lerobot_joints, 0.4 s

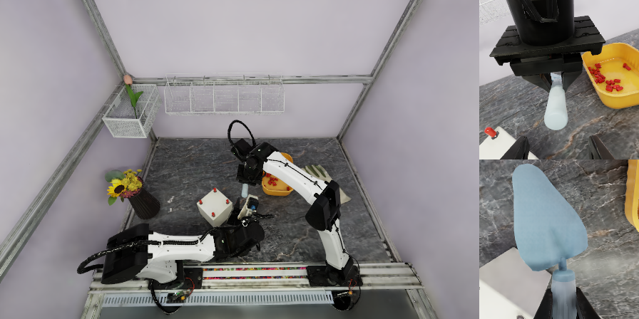R joints 46 123 124 -76 2 54, 334 28 157, 18 16 -97, -14 -97 -19, 19. L joints -76 77 37 9 -66 -11, 221 38 184, 97 -12 -22, -19 -93 -30, 47. Camera -124 60 877, 63 -1 -78, -2 -100 0
{"right_j1.pos": 45.6, "right_j2.pos": 123.4, "right_j3.pos": 123.8, "right_j4.pos": -76.3, "right_j5.pos": 1.6, "right_j6.pos": 53.6, "right_grip.pos": 21, "left_j1.pos": -76.1, "left_j2.pos": 76.9, "left_j3.pos": 37.4, "left_j4.pos": 9.1, "left_j5.pos": -66.0, "left_j6.pos": -10.5, "left_grip.pos": 51}

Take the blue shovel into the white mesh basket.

{"right_j1.pos": 45.6, "right_j2.pos": 123.4, "right_j3.pos": 123.8, "right_j4.pos": -76.5, "right_j5.pos": 2.2, "right_j6.pos": 54.0, "right_grip.pos": 8, "left_j1.pos": -75.3, "left_j2.pos": 77.4, "left_j3.pos": 37.0, "left_j4.pos": 10.7, "left_j5.pos": -65.2, "left_j6.pos": -9.5, "left_grip.pos": 52}
